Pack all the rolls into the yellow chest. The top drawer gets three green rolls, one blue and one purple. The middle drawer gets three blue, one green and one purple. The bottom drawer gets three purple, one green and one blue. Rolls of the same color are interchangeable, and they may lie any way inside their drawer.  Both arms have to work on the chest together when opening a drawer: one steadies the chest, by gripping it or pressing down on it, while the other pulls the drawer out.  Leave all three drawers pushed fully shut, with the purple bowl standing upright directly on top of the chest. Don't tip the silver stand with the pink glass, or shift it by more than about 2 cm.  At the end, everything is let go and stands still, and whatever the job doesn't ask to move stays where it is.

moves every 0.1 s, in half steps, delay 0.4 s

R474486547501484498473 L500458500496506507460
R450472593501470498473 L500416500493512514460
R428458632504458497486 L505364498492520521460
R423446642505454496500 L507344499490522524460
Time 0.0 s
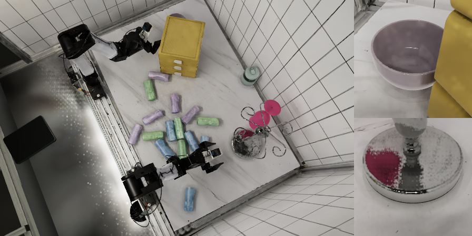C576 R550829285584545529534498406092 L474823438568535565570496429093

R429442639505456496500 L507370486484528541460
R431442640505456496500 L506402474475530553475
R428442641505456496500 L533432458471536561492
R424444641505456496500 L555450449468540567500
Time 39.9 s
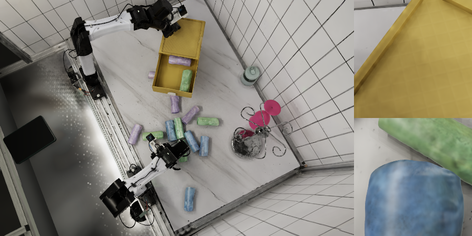C576 R479832289474591532577500563038 L503791428564572527539501408000

L492518498498500508500
L492518498498500508500
R503458538501512498490 L492518498498500508500
R504418576501526498490 L492518498498500508500
R506382606503538499490 L492518498498500508500
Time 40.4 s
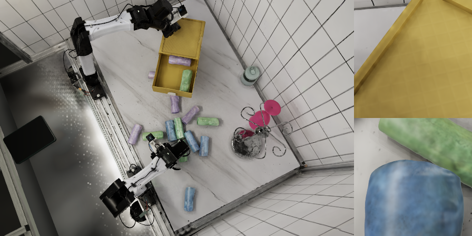C576 R478831289474591532577500563038 L503791428564572527539501408000

R506378606499550502490 L492518498498500508500
R505390599492556507490 L492518498498500508500
R509400597488558510490 L492518498498500508500
R516408605489560508490 L492518498498500508500
R522412610490560506490 L492518498498500508500
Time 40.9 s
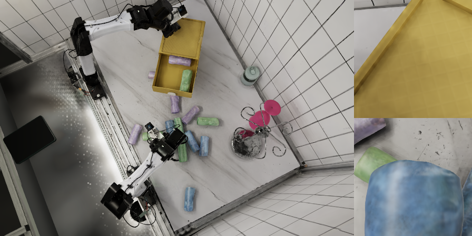C576 R479816303479589540581493558038 L503791428564572527539501408000

R528424622494562508490 L492518498498500508500
R532434631499562511490 L492518498498500508500
R537454638503564515490 L492518498498500508500
R542466647509564518490 L492518498498500508500
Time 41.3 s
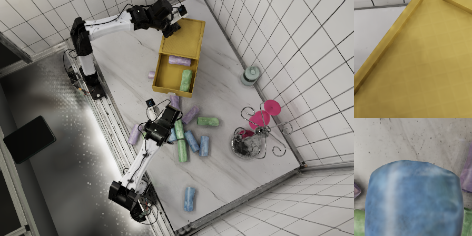C576 R479796322485588545592495540037 L503791428564572527539501408000

R544474655513560518490 L492518498498500508500
R547478663516558517490 L492518498498500508500
R532522626499548515490 L492518498498500508500
R518568588479538514490 L492518498498500508500
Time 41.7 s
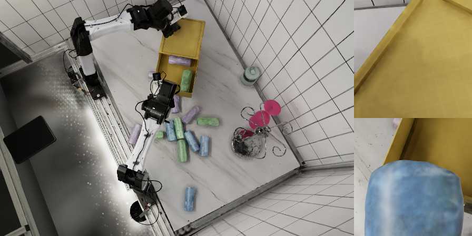C576 R482783345492586550599501515037 L503791428564572527539501408000

R502616532457526514490 L492518498498500508500
R494638504447518511490 L492518498498500508500
R494620486453512508490 L492518498498500508500
R497590485466510501490 L492518498498500508500
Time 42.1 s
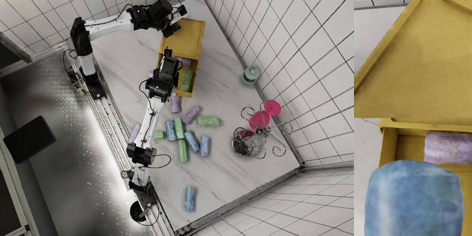C576 R487781368496582557599510493037 L503791428564572527539501408000

R502548492481508497490 L492518498498500508500
R504524500492506494490 L492518498498500508500
R507520504495504493490 L492518498498500508500
R509520505495504493490 L492518498498500508500
